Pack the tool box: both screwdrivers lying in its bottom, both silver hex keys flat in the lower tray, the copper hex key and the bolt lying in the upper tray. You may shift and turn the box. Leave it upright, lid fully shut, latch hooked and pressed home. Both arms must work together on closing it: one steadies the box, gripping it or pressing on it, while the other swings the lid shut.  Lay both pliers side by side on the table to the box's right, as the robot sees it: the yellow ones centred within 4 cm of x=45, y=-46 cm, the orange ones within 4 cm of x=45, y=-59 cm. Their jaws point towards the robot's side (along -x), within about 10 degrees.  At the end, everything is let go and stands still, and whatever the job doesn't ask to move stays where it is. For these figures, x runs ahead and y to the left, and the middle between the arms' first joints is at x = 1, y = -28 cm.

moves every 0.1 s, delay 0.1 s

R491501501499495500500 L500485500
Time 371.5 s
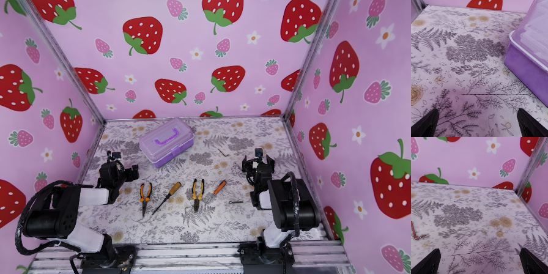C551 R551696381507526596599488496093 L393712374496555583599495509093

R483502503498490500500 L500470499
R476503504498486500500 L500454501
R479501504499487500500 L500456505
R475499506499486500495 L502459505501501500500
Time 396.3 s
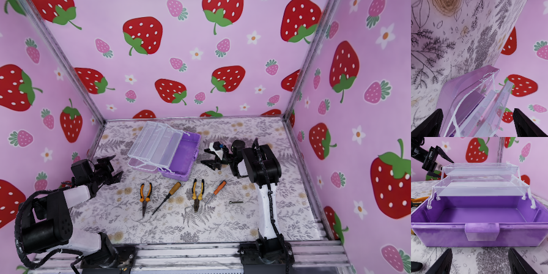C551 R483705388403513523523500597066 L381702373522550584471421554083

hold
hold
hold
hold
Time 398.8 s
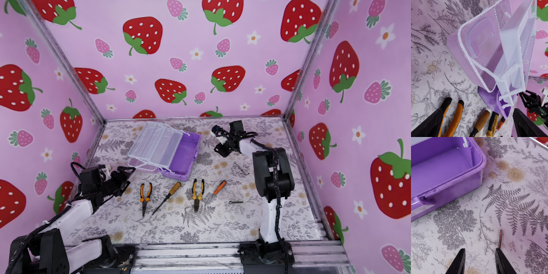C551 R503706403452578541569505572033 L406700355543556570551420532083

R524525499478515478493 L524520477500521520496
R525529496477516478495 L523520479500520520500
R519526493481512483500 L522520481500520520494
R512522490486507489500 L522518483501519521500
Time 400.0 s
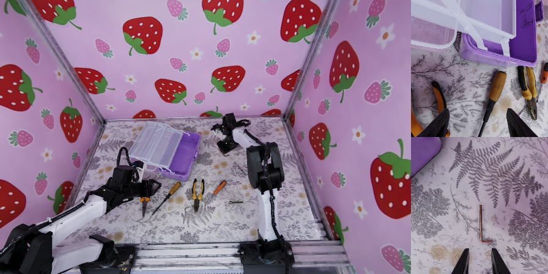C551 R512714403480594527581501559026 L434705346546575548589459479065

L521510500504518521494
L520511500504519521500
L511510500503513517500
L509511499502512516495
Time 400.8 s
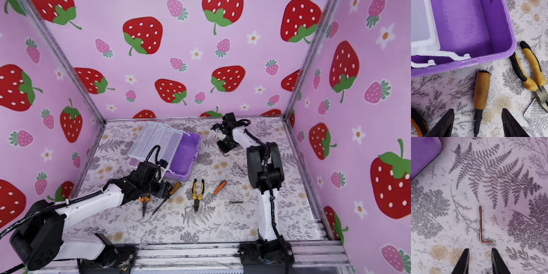C551 R512714403480594527581501559026 L447706346539582542586485451056

L502510498500507510500
L504510498500508510500
L505510497500508510500
L505510498500508511500
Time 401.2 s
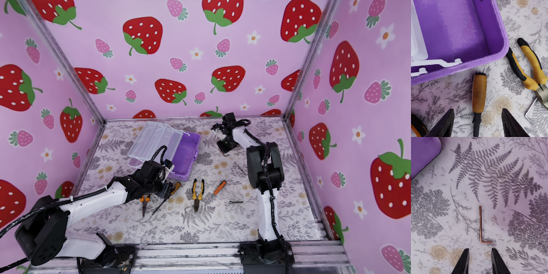C551 R512714403480594527581501559026 L450707346537584541583490446056

L505509498500508511500
L501509498500506509500
L497510498499504507500
L495510497499502506500
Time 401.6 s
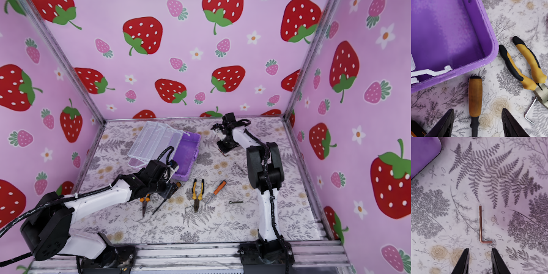C551 R512714403480594527581501559026 L452707346535585540581495441056

L496510497498501505500
L496510498498501505500
L496510497498501505500
L497508498498502504500
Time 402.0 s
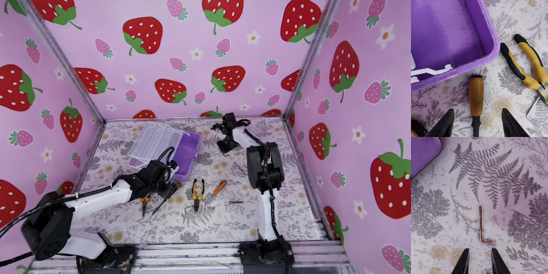C551 R512714404480594527581501559026 L451708346533586540581496441056

L498504498
hold
hold
hold
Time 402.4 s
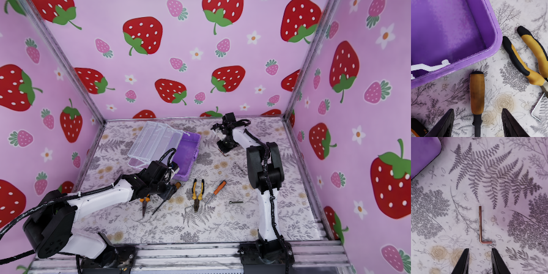C551 R512714404480594527581501559026 L451709345531587538580498440056

hold
L502514504501498500500
L503528506501496500500
L505535508501496500500
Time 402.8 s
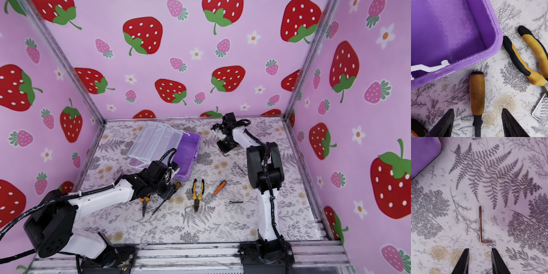C551 R512714404480594527581501559026 L451712346530587538580499440056

L504535506501496499500
L503523505502497497500
L503514505502497496500
L502507503502498497500
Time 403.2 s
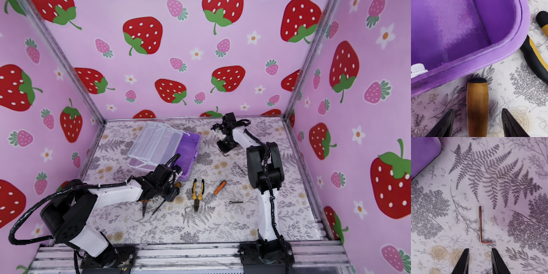C551 R512714404480594527581501559026 L452720348529588538580500440056

L500505501501498497500
L499505498
L498505497
L497506496
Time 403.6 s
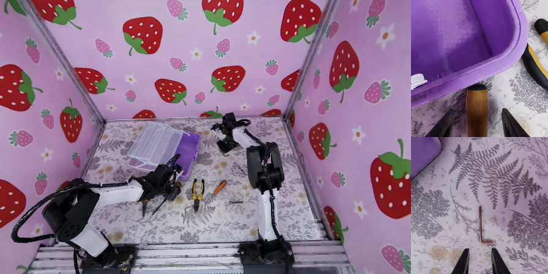C551 R512714404480594527581501559026 L453720349530587540580499440056

L496506496
L497505496
L500502498
L501500500500499499460
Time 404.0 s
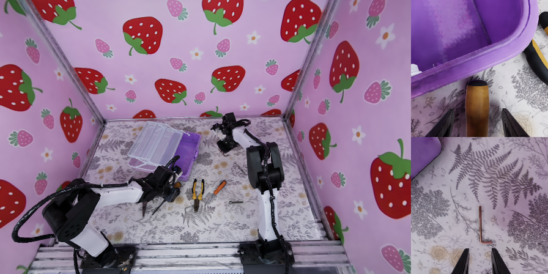C551 R512714404480594527581501559026 L452722347530587540581499441056

L501500500500499500460
L500500500500500500462
L500500500500500500477
L500500500500500500477
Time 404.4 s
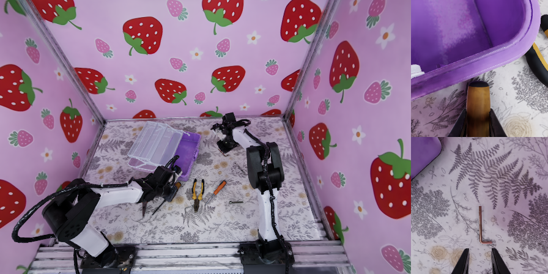C551 R512714404480594527581501559026 L453722348530586540582498442023

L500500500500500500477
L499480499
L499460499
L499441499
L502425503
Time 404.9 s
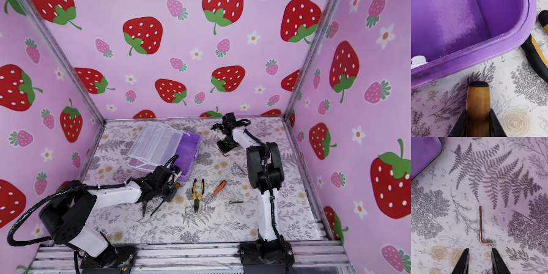C551 R512714404479594527581501559026 L452712348530586540582498442011

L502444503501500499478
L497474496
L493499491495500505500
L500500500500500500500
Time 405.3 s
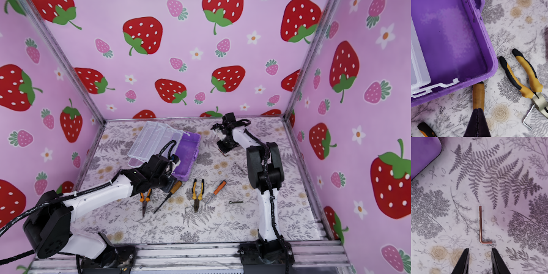C551 R512714404479594527581501559026 L453702349532585542582498442000

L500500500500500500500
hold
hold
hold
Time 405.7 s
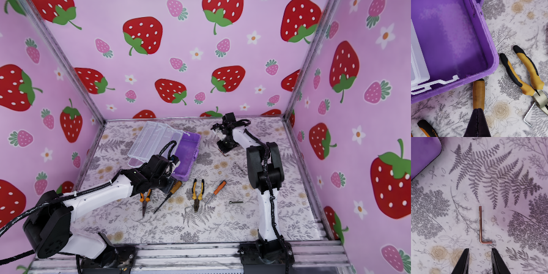C551 R512714404479594527581501559026 L453702349532585542582498442000

L498506496499500501514
L496511494499500501513
L494515491499500501523
L495515491499500501514
L496512493500500500521
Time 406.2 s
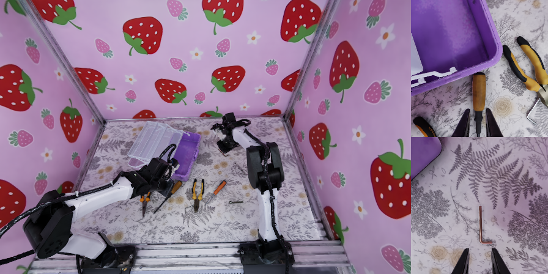C551 R512714404479594527581501559026 L451708346530587539582498443028

L497509494501500500514
L497509494501500500520
L497509494501500500514
L500513500502500499508
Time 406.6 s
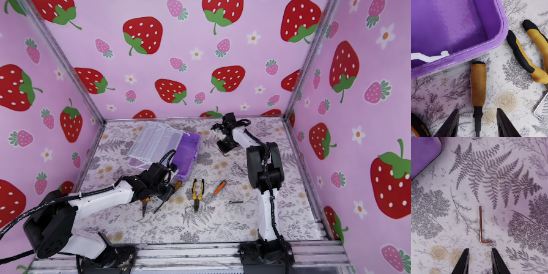C551 R512714404479594527581501559026 L449712343529588538582498442050

L503518505
L506522508
L506524510
L506516509
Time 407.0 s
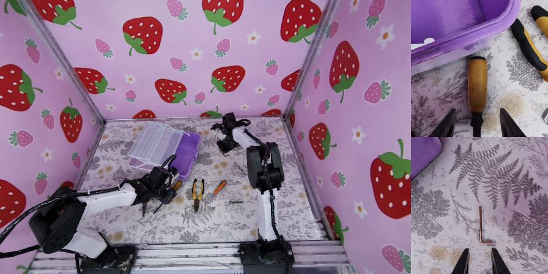C551 R512714404479594527581501559026 L449720343528588537582498442051

L506509509503500499500
L505502507503500499500
L502500505
L501499503
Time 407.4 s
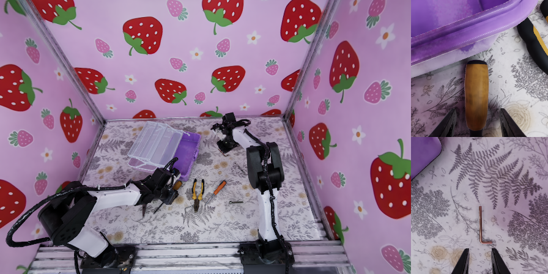C551 R512714404479594527581501559026 L451722345529587538582498442051

L500499502
hold
hold
hold
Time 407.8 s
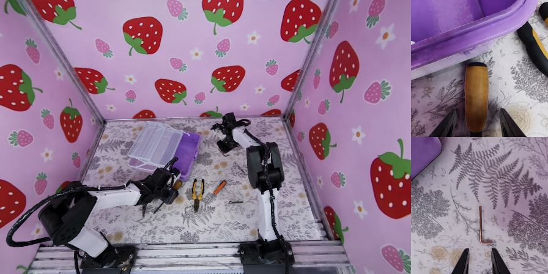C551 R512714404479594527581501559026 L451722345529587539582498443051

hold
L500500501501500500460
L500500501501500500460
L500500500500500500466
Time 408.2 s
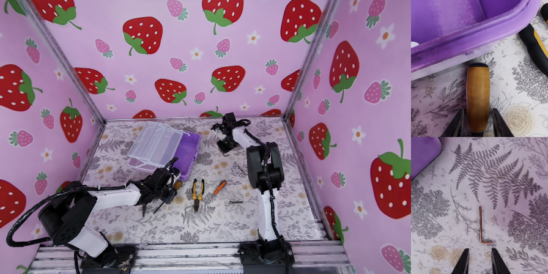C551 R512714404479594527581501559026 L451722345529587540582499443023

L500500500500500500478
L500500500500500500478
L500500500500500500478
L498481493
L496462486
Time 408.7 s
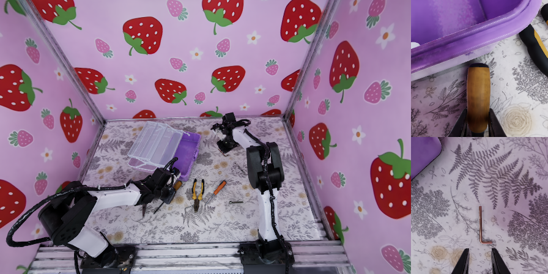C551 R512714404479594527581501559026 L451722345529587540582499443023

L496442484
L497428489
L498446497
L496471497
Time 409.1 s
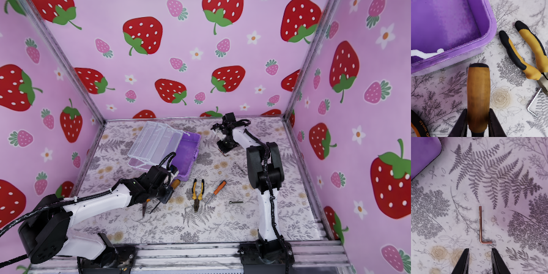C551 R512714404479594527581501559026 L451704342532585542581499442023

L493493495497499502490
L494498495497499502490
L498494499
L499493500
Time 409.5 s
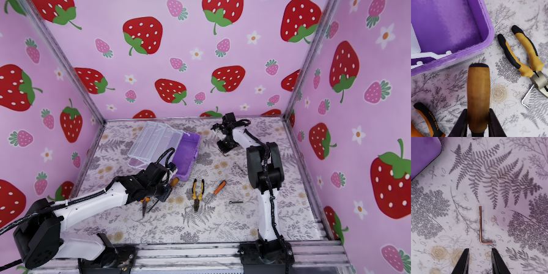C551 R512714404479594527581501559026 L449704340528588539581499442023

L501492502
L502491503
L503491504
L503492503
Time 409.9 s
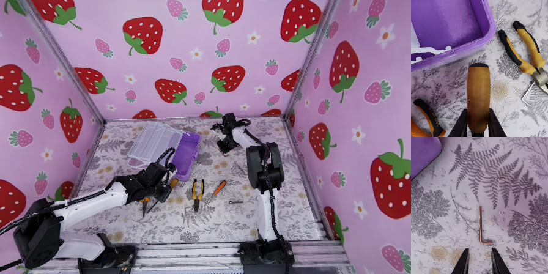C551 R512714404479594527581501559026 L449703340528588539582499442023

L502495502
L501498501
hold
hold
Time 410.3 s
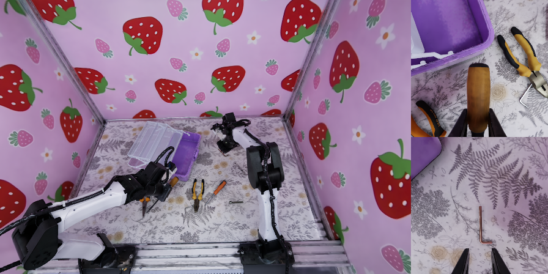C551 R512714404479594527581501559026 L450702341529587540582499443023

R499509501 L502485502
R498518503 L502470504
R498526504499502500500 L502457505
R498521504 L500469502
R498517505 L499479507498498502490
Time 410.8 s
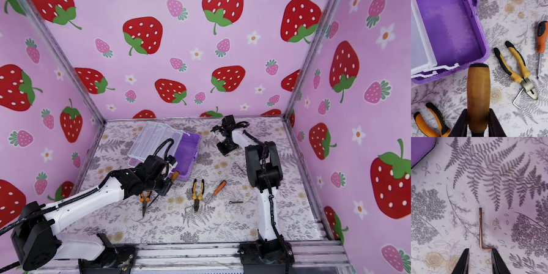C551 R512721404480595525581502558026 L452689344532584543582498443023

R497513506 L500487513496496504490
R497512506 L502488519496495504490
R497513504 L505493529496494503490
R497511503 L505502533496493503490
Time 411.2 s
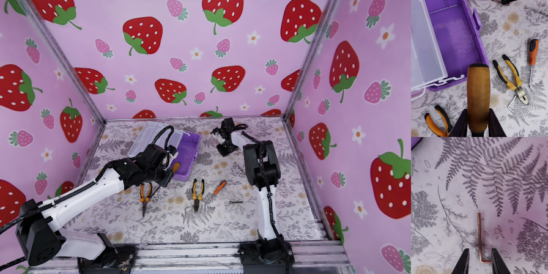C551 R512725405480594526582502558026 L455681350531585544584498445023

R497506503 L502509525496494504490
R497504503 L504512526497494503490
R497503502 L506512530497493503490
R498502501 L505510527498494502490
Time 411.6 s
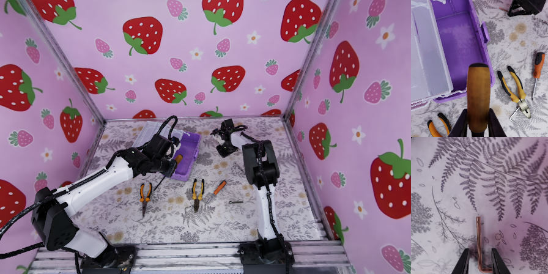C551 R511726406480594527582501557026 L458682359527586543587498450023

R498502500 L506511532499493502490
R498502500 L506512533499493502490
R498502500 L506509529499494501490
R498502500 L506511532499494501490
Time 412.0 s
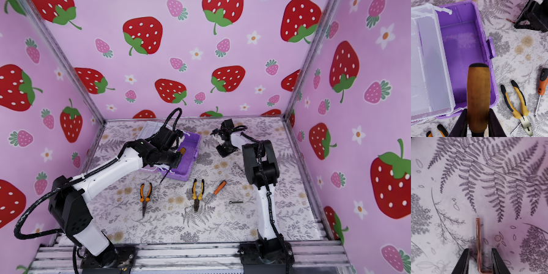C551 R511726406480594527582501557026 L461683369524586545589498455023

R498501499 L506512534499493502490
L505510529499494502490
L505513531499493502490
L505514532498492503490
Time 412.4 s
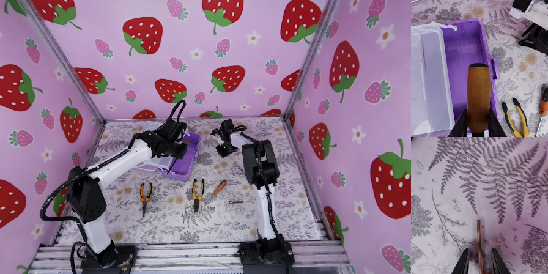C551 R511727406479594527582501557026 L464684378523586546592497460023

L504512527498494503490
L504516530498493503490
L502520530497493503490
L501518525497494503490
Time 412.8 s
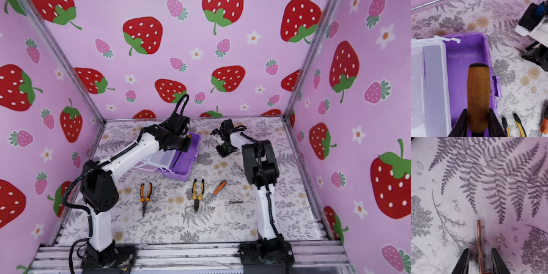C551 R511727406479594527582501557026 L468684389521585549594497465023

L501527525497493503490
L500534524496493504490
R500501499500500499473 L503543525497494503490
R500501499500500499473 L501552522497495503490
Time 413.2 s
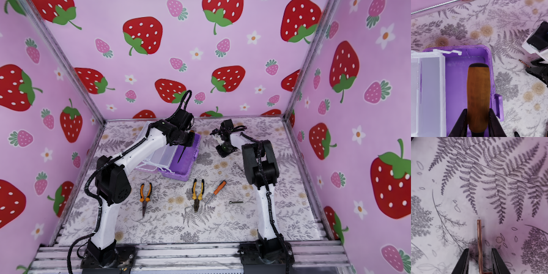C551 R510727406479594527582502557009 L471689397518585549595497470023

R502501500500500499491 L497556514497496503490
R504501500 L497553511500497502490
R504501500 L497555508
R504501500 L497557506
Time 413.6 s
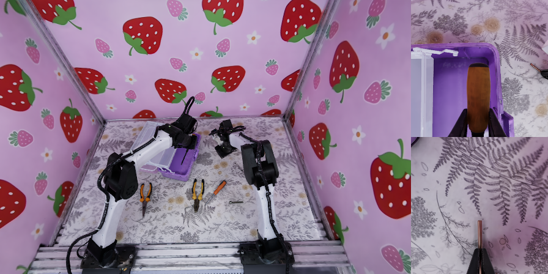C551 R510727406480594527582501558003 L471702399516587547596498472023

R504501500 L498544507
R504501500 L498531506
R503486499 L497520505
R502473499 L496516503
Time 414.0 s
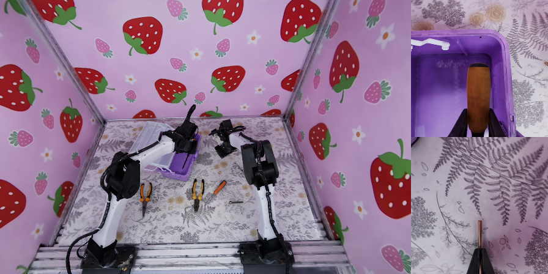C551 R510727406480594527582501558003 L472709400516586548596497472023

R502463499 L494517501
R501462499 L494519500498498502490
R499455503 L494517499498499502490
R498451507505500502497 L495513500
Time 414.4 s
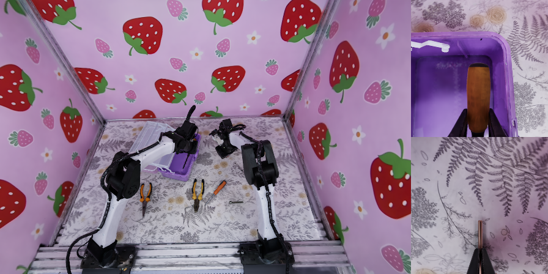C551 R511726403482596522582502557003 L471711401515586548596498473023

R498448510507500503497 L497508500
R497449511507500503497 L499503500
R497452510507499503497
R497456509506499503497
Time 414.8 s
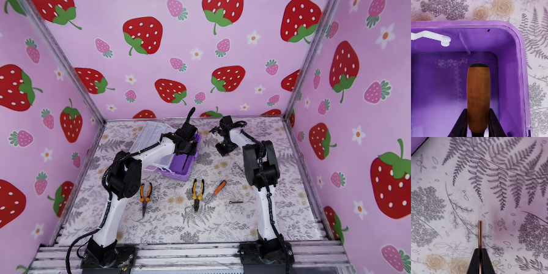C551 R511720403482596522582502557004 L470714401514587548597499474023

R497458508506499503497
R497458508507500503497
R497457509507500503497
R497458509507500503497
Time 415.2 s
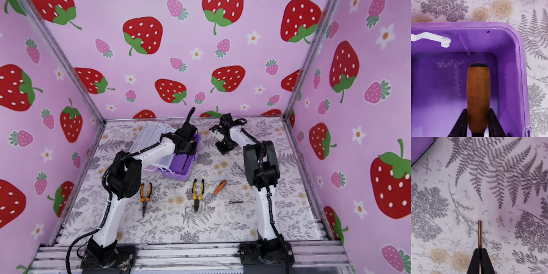C551 R511717403482596521582503557004 L470714401514587548597498474023

R496460510508499503497
R496464509508499503497
R497466508507499503497
R497467509507500503497
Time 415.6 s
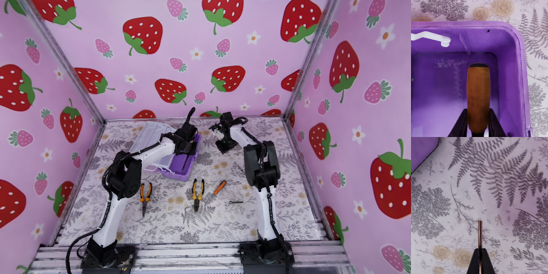C551 R511716403482596521582503557004 L470714401514587548597499474023

R497467509507500503497
R496469509507500503497
R497478506505500502497
R498492502
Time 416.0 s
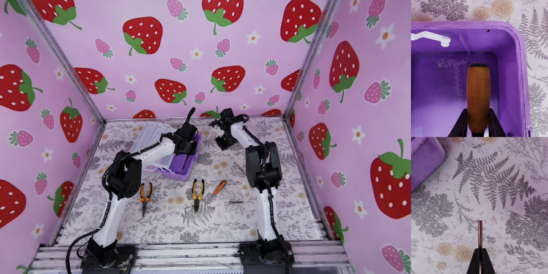C551 R510706406481594528582500557004 L470714401514587548597499474023

R499503499
R499507498
R499507499
R499507499
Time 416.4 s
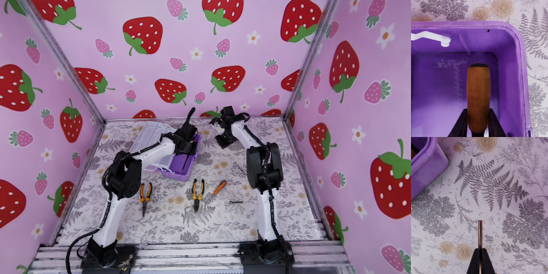C551 R510705405480594528582500557004 L470714401514587548597499474023

R499506500
R499506500
R499506500
R500506500
R500506500
R500505500
R500504500
hold
